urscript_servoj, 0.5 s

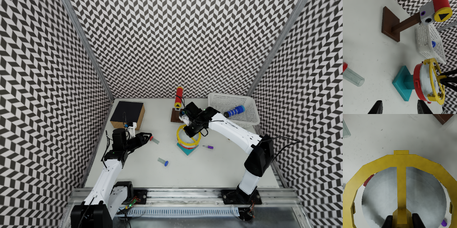R joints 41 103 96 -65 0 3, 306 -33 167, 22 20 -95, 62 -79 -2, 22. L joints 2 52 29 -10 40 -36, 280 204 169, 65 -63 -42, -8 -61 79, 41. Camera -118 68 881, 62 0 -79, 0 -100 0
servoj([0.7221, 1.7997, 1.6736, -1.1266, -0.0006, 0.0592]) # right
rq_move(195) # right
servoj([0.0270, 0.9075, 0.5068, -0.1752, 0.7037, -0.6332]) # left
rq_move(144) # left

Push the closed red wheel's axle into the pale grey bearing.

servoj([0.7288, 1.7939, 1.6685, -1.1405, 0.0147, 0.0571]) # right
rq_move(255) # right
rq_move(143) # left
